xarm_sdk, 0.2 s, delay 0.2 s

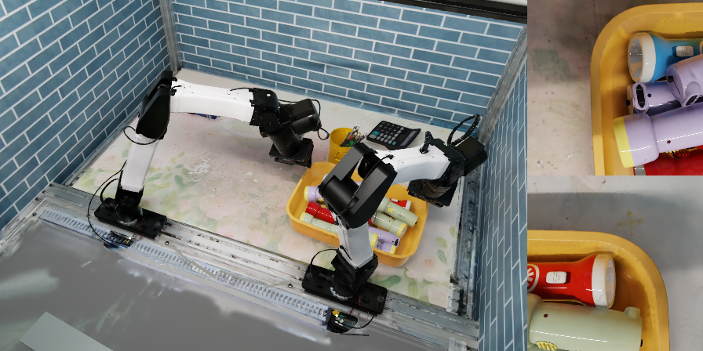R 261 -428 144, 48 9 -87, -6 -99 -13, 40. L 245 -104 155, 38 -25 -89, -12 -97 22, 47. Camera -590 -328 992, 65 26 -72, 37 -93 0
right.set_servo_cartesian([260.7, -428.1, 143.9, -171.5, -28.3, -7.4])
right.set_gripper_position(360)
left.set_servo_cartesian([244.7, -104.5, 154.8, 166.0, -23.5, -1.4])
left.set_gripper_position(426)

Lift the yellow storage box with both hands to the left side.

right.set_servo_cartesian([150.5, -443.2, 150.4, -177.1, -22.9, -4.6])
right.set_gripper_position(434)
left.set_servo_cartesian([243.4, -88.1, 153.9, 169.6, -22.6, -0.1])
left.set_gripper_position(438)
